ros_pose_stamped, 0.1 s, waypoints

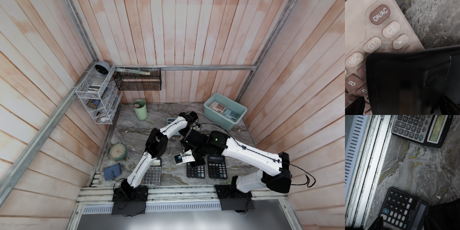R 115 -25 211, -5 38 -93, 96 28 6, 45. L 340 -68 41, -8 -20 -98, -82 -54 18, 86. Camera -120 66 893, 63 -2 -78, -3 -100 0
right_pose: {position: {x: 0.1148, y: -0.0248, z: 0.2107}, orientation: {x: -0.585, y: -0.788, z: -0.140, w: 0.134}}
right_gripper: {position: 0.0449}
left_pose: {position: {x: 0.3398, y: -0.0677, z: 0.0413}, orientation: {x: 0.878, y: -0.466, z: 0.010, w: 0.107}}
left_gripper: {position: 0.0864}

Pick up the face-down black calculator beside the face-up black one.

right_pose: {position: {x: 0.1150, y: -0.0245, z: 0.2112}, orientation: {x: -0.585, y: -0.787, z: -0.140, w: 0.134}}
left_pose: {position: {x: 0.3392, y: -0.0699, z: 0.0386}, orientation: {x: 0.877, y: -0.467, z: 0.011, w: 0.109}}
left_gripper: {position: 0.0868}
